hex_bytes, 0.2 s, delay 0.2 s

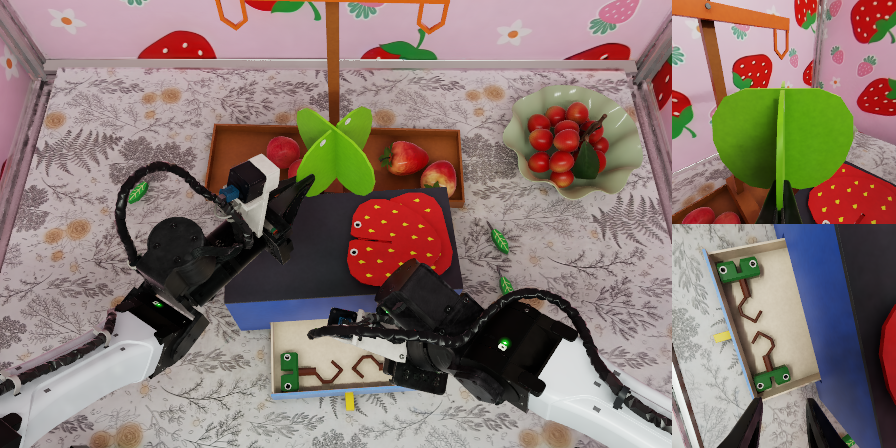R 69 719 174, -31 92 24, 22 -18 96, 34. L -46 613 348, 70 -2 72, 72 0 -70, 3. Camera 867, -1 90 43, 100 1 0

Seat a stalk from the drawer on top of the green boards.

7F57EA8CD8596FF78FA5D800800800800800800FFF
